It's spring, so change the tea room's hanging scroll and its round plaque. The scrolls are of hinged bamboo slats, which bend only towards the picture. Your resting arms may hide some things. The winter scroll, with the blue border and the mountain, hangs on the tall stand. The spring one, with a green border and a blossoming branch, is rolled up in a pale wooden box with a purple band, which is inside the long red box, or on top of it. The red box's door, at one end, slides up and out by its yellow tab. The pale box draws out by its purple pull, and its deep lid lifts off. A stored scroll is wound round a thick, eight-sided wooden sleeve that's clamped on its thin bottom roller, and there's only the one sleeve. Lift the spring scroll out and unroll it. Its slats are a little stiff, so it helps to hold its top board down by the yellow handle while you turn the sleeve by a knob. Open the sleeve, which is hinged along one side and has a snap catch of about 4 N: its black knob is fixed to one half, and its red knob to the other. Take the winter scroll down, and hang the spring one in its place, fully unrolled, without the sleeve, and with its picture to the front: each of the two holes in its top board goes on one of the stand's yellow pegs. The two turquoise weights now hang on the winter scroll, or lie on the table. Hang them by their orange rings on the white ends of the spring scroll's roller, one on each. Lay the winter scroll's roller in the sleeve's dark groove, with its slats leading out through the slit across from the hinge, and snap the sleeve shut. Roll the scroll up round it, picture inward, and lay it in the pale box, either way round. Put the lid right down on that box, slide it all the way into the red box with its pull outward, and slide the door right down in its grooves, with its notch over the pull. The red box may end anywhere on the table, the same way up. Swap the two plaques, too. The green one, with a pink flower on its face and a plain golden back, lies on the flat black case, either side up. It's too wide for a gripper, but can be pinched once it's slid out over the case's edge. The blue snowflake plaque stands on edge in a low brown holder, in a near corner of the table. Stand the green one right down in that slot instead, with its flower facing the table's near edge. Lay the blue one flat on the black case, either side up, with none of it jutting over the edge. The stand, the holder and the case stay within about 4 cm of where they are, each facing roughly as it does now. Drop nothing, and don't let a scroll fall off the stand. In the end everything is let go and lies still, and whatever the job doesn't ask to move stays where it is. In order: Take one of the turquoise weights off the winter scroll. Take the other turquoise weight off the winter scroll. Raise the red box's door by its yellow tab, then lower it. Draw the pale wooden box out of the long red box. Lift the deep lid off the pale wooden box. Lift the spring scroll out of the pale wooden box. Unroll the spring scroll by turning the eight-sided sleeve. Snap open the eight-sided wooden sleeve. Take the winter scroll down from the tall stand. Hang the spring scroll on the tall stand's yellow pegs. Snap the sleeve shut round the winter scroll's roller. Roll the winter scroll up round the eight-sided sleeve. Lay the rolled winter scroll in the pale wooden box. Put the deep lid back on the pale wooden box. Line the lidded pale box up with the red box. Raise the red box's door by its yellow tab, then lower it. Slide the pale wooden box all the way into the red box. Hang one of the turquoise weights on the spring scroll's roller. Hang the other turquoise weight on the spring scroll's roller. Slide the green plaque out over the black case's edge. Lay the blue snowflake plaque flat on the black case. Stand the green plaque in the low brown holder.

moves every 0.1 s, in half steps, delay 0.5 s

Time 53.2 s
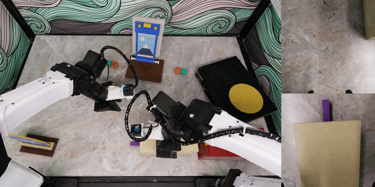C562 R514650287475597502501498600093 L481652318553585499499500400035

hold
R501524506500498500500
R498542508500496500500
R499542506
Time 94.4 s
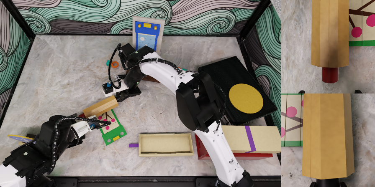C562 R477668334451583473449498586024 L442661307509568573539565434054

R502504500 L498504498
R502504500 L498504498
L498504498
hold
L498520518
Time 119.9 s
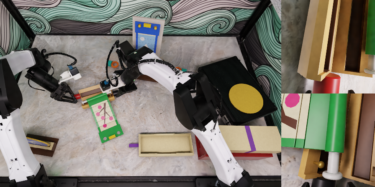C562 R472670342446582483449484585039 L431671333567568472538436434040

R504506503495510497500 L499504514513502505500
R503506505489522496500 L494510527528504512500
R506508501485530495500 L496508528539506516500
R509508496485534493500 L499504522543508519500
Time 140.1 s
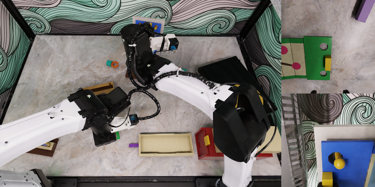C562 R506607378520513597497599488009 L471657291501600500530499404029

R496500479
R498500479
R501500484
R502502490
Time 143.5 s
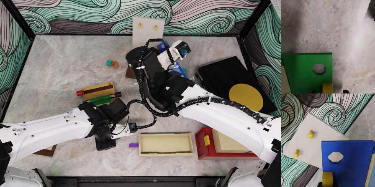C562 R511611351509533594562572469009 L469674291502600500525500403029

R511536466475466446491 L500500500500500500491
R513536466475466446491
R513536466475464446491
R514536464474464448491
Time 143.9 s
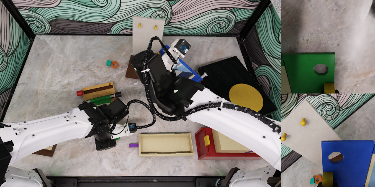C562 R513614346506541591581552472009 L469674291501600500525500403009

R514536464474462448491
R516534464474462450491
R516536464474462450491
R518536463473460452491
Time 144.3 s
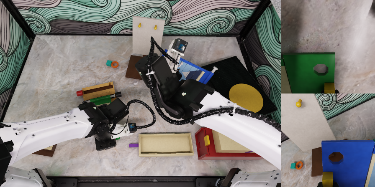C562 R516616341503549587594529481009 L469674291501600500525500403009

R518536463475460452491
R520534463475460454491
R518534465475458454491
R518534465475458456491
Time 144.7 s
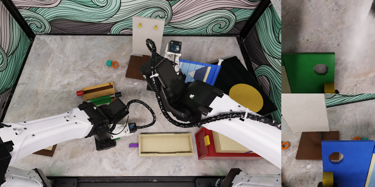C562 R518619335500558582600507495009 L469674291501600500525500403009

R518534463475456456491
R520532463474456458491
R522532464474456460491
R522532464472456459491
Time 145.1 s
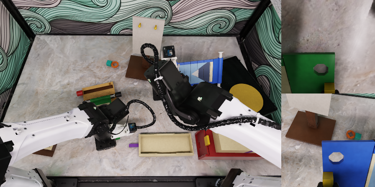C562 R520622329498566575598487514009 L469674291501600500525500403009

R522532462473454462491
R520530461473454464491
R520526461474452466491
R520528461472452468491
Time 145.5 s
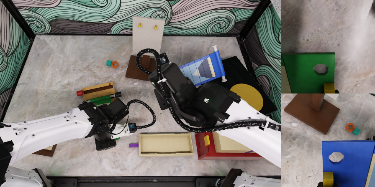C562 R523624324497574567589472535009 L469674291501600500525500403009

R520528461472452468491
R521528459472450470491
R519526459471450471491
R519524457470448475491
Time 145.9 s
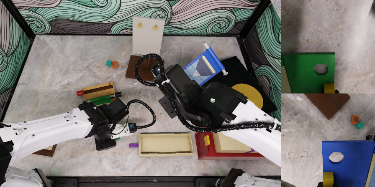C562 R526627318497581558574463556009 L469674291501600500525500403009

R519526457470448475491
R519526457470448477491
R520526455470448479491
R520526453469446481491
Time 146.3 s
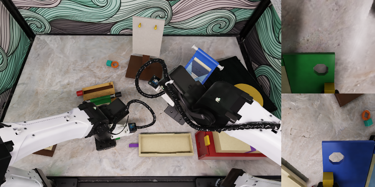C562 R529630312497588547554462575009 L469674291501600500525500403009

R520528451467446483491
R521528449466446485491
R520530451466446487491
R514524460473460490491
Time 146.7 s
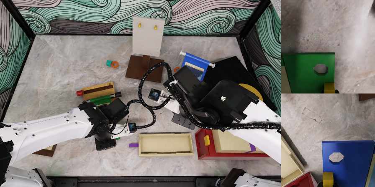C562 R532633306497593536530466589009 L469674291501600500525500403009

R512520464475462493491
R509518465477466495491
R511518468477468495491
R510518470478474495491
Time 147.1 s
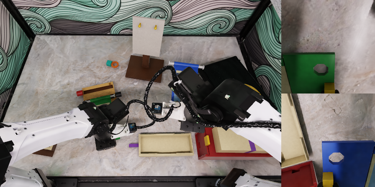C562 R536635301497597524505476597009 L469674291501600500525500403009

R510518471478474497491
R512518472476474497491
R512518472476472497491
R510516473476472497491
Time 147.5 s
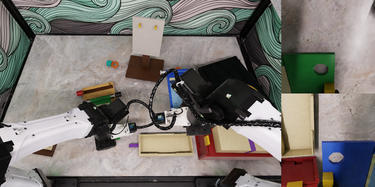C562 R537637297497598517489483598009 L469674291501600500525500403009

R507516477478480497491
R504514480480486498491
R502514482482492498491
R501514484484496499491
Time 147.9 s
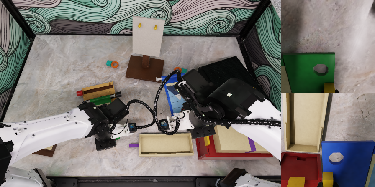C562 R539638296497599512479487597009 L469674291501600500525500403009

R501512486484498499491
R501514486484498499491
R501512488486500499491
R500506492492500500491
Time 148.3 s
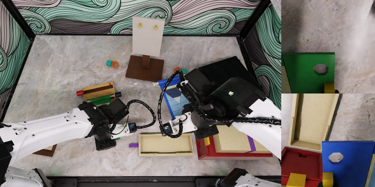C562 R540638294497600509469491595009 L469674291501600500525500403009

R499502496
hold
hold
hold
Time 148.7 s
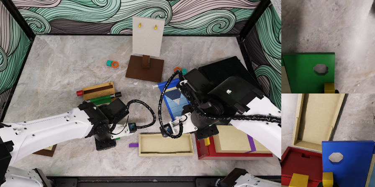C562 R540639293497600504468495595009 L469674291501600500525500403009

hold
L490466490
L478434477
L484402487
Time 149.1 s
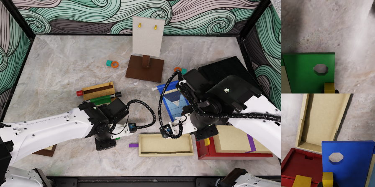C562 R540640292497600502468498595010 L469674291501600500525500403009

L498382500
L517396526507484495491
L524418544514470493491
L521438547519458490491
L522446552523452486491
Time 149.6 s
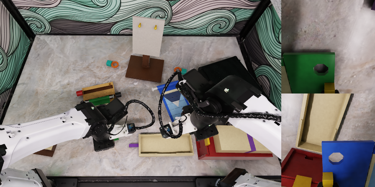C562 R540640292497600501468498595010 L468670289501600500524500403009

L523450556526450481491
L526448561529448478491
L531442566532448474491
L534434571535446469491
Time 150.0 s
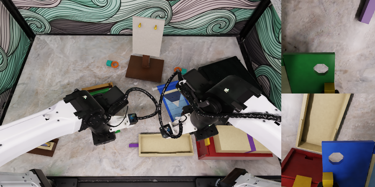C562 R540640292497600501468498595010 L472655294505600505532503405009

L536430571536446467491
L536430571534446464491
L536428573534448462491
L536426573535448460491
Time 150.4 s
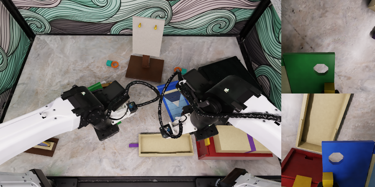C562 R540640292497600501468498595010 L473652299506599514552509415009

L534424572535448460491
L536420573535448458491
L535418575534450456491
L534418572534450454491
